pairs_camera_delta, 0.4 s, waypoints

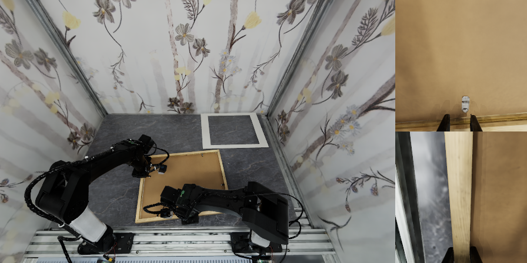R -33 369 702, 0 64 77, -11 -77 63, 13. L -262 215 810, 0 60 80, -8 79 -60, 18. Camera 803, 1 -64 -77

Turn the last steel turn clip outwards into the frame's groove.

R: position x=+0 y=+0 z=+0 rotation rx=-0.3 ry=+0.0 rz=+0.0 grip=-13 | L: position x=-1 y=+15 z=+9 rotation rx=-3.3 ry=-0.5 rz=+0.4 grip=-2
